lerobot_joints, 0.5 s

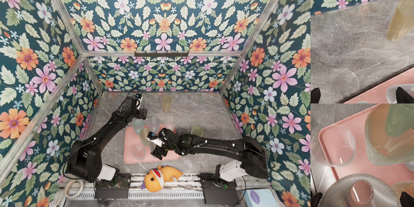R joints 66 86 55 -18 -1 -1, 163 60 136, 23 59 -77, 92 -38 -2, 92. L joints -19 82 60 -21 0 -1, 388 166 196, 68 -24 -69, -33 -94 0, 93. Camera -119 63 888, 63 0 -78, -1 -100 0
{"right_j1.pos": 66.0, "right_j2.pos": 86.5, "right_j3.pos": 55.1, "right_j4.pos": -18.4, "right_j5.pos": -1.4, "right_j6.pos": -0.8, "right_grip.pos": 99, "left_j1.pos": -19.5, "left_j2.pos": 81.9, "left_j3.pos": 60.5, "left_j4.pos": -20.9, "left_j5.pos": 0.3, "left_j6.pos": -0.9, "left_grip.pos": 100}

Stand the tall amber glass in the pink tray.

{"right_j1.pos": 65.4, "right_j2.pos": 76.1, "right_j3.pos": 58.3, "right_j4.pos": -32.6, "right_j5.pos": -1.9, "right_j6.pos": -1.1, "right_grip.pos": 100, "left_j1.pos": -26.0, "left_j2.pos": 94.6, "left_j3.pos": 72.7, "left_j4.pos": -17.1, "left_j5.pos": -0.4, "left_j6.pos": -1.5, "left_grip.pos": 100}
